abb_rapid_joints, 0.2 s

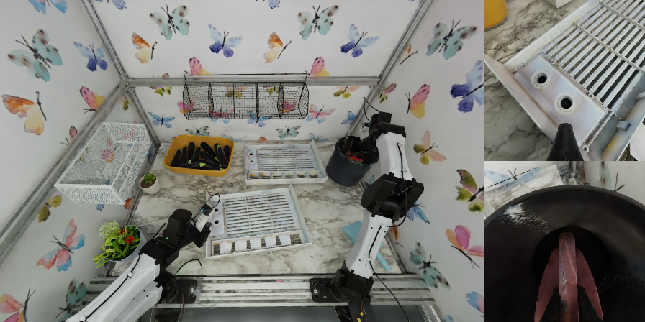R joints -20 134 137 -67 0 0, 517 -495 166, 42 -15 -90, -34 -94 -1, 17. L joints -24 45 16 -15 11 11, 213 175 71, 56 -46 -69, -63 -77 0, 0. Camera -53 42 802, 63 0 -77, -1 -100 0
T_ROB_R: MoveAbsJ [-20.0,133.6,137.0,-67.1,-0.1,-0.4], vmax, fine, tool0;
T_ROB_R: g_MoveTo 16.7;
T_ROB_L: MoveAbsJ [-23.8,45.4,16.1,-15.2,11.0,10.6], vmax, fine, tool0;
T_ROB_L: g_MoveTo 0.0;

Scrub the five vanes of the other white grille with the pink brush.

T_ROB_R: MoveAbsJ [-19.9,123.8,135.6,-67.0,-0.1,-0.3], vmax, fine, tool0;
T_ROB_R: g_MoveTo 0.0;
T_ROB_L: MoveAbsJ [-23.6,45.4,16.0,-16.9,10.5,10.5], vmax, fine, tool0;
